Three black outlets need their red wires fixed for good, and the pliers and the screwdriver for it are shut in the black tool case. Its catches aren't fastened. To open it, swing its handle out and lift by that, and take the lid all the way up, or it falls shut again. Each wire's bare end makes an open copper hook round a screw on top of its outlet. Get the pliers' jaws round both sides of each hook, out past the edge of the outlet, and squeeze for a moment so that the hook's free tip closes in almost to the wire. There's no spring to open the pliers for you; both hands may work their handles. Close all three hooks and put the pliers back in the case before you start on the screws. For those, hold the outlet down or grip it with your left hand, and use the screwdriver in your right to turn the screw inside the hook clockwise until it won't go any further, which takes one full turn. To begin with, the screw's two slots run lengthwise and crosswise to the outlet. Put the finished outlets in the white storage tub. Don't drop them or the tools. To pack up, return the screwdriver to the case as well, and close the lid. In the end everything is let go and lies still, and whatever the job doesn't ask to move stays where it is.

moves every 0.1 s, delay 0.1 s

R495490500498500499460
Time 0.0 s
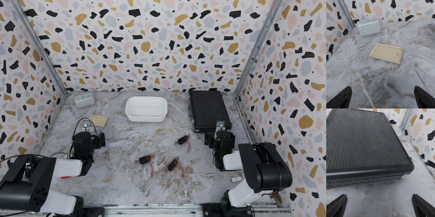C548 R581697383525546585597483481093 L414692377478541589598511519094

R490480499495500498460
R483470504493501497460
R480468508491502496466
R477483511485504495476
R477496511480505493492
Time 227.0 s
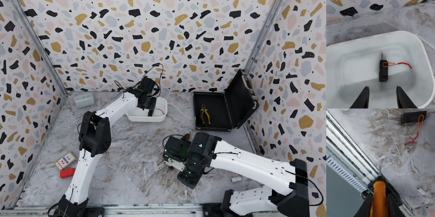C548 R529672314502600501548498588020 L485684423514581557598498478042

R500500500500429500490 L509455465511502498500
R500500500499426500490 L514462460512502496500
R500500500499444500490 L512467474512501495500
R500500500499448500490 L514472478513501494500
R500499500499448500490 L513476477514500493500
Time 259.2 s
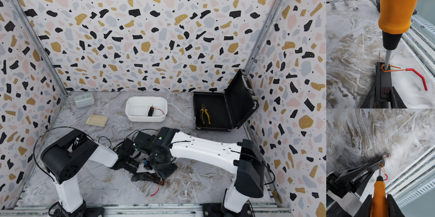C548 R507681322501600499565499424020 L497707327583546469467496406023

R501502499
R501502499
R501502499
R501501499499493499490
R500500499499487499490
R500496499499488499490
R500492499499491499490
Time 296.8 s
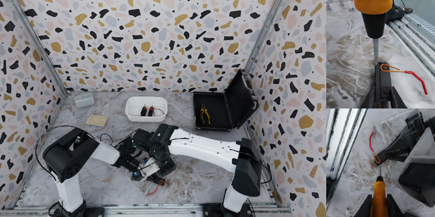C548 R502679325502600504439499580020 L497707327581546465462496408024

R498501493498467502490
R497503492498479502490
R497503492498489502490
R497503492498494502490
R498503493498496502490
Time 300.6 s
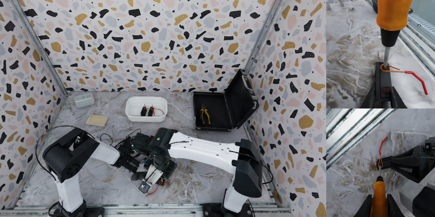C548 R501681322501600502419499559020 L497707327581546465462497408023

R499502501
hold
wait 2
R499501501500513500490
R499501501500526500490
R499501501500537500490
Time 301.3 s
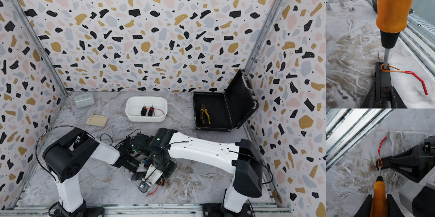C548 R501681322500600502424499565020 L497707327581546465462497408023

R499501501500542500490
R499501501500545500490
R499501502500546500490
R499501502500547500490
R499501502500547500490
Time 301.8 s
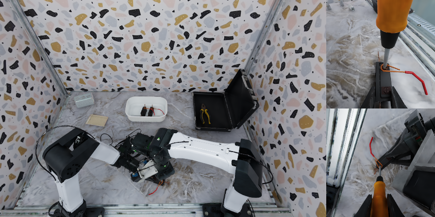C548 R502681324501600503466498594020 L497707327581546465462497408023

R499501502499547500490
R499501502499547500490
R499501502499547500490
R499501501499548500490
R499501501499548500490
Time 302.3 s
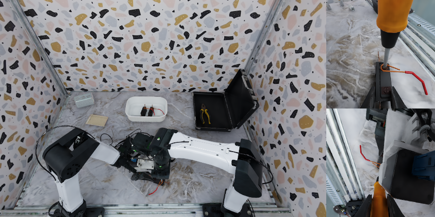C548 R503681325502600503521497598020 L497707327581546465462497408023

R499501501499548500490
R499501502499548500490
R500501502499548500490
R500501501499548500490
R500501501499548500490
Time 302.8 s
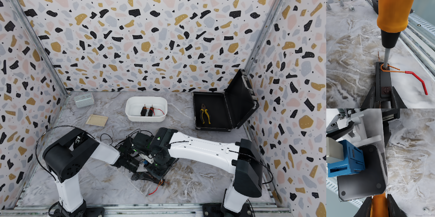C548 R504681325503600502570497571020 L497707327581546465462497408023

R500502501499548500490
R500502501499547500490
R500502501499547500490
R501502501499547500490
R501502501499548500490
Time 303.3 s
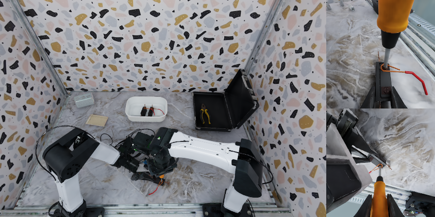C548 R506681324503600501597497524020 L497707327581546465462497408023

R501502500499548500490
R501502500499548500490
R501502500499548500490
R501502500499548500490
R501502500499548500490
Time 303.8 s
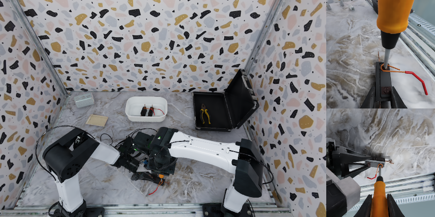C548 R506681323503600500595497468020 L497707327581546465462497408023

R501502499499548500490
R501502499499548500490
R501502499499535500490
R501502499499522500490
R501502500499512500490
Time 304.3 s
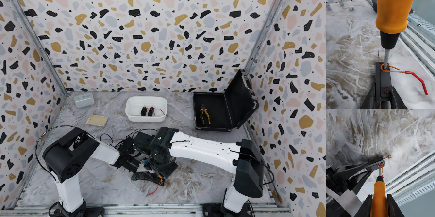C548 R507681322502600499570498429020 L497707327581546465462497408023

R501502500499507500490
R501502500499504500490
R501502500
hold
hold
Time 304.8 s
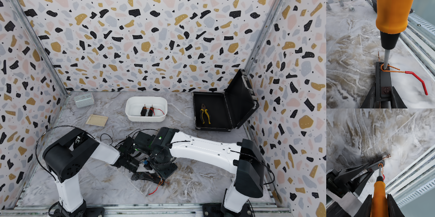C548 R507681322501600499566498425020 L497707327581546465462497408023

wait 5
R500501499500494499490
R500500499500488499490
R500496500500488499490
R500491500500491499490
R500490500500494499490
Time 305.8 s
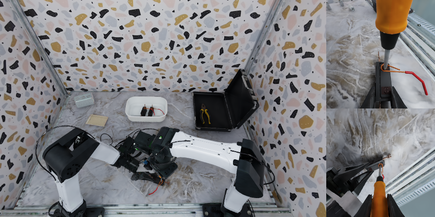C548 R507681322501600499570498429020 L497707327581546465462497408023

R500489500500496499490
R501489502500497499490
R502490504
R502491503
R501492502
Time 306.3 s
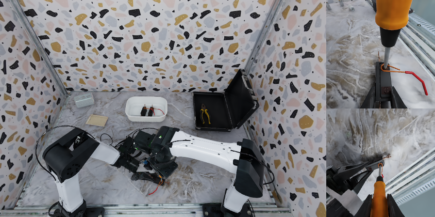C548 R507680322501600498572498430020 L497707327581546465462497408023

R501492502
R501492502
R501492502
R501492502
R501494502
R501497503
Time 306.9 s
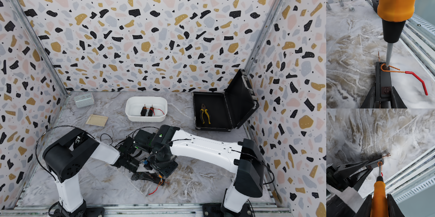C548 R507679322501600497573497431020 L497707327581546465462497408023

R501499503
R500500503
R500500503
R500500503
R500500503
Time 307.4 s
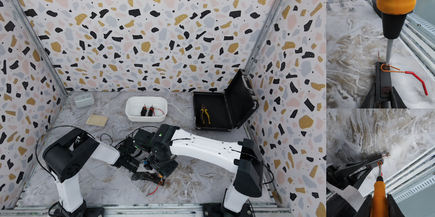C548 R507679322501600497573497432020 L497707327581546465462497408023

R500500502
hold
hold
hold
hold
